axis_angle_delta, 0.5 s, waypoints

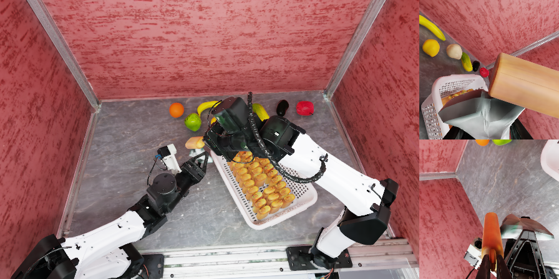R 276 42 317, 47 54 -70, -44 -55 -71, 5. L 275 62 224, 82 -57 -8, -22 -44 87, 41. Camera -107 44 890, 56 -1 -83, -5 -100 -2

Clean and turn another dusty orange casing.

right position: -2.3 -2.9 2.6; rotation: -0.81 0.58 0.07 6.9; gripper: 0.0
left position: 0.0 0.0 -0.1; rotation: 0.35 0.43 -0.83 0.6; gripper: 3.1
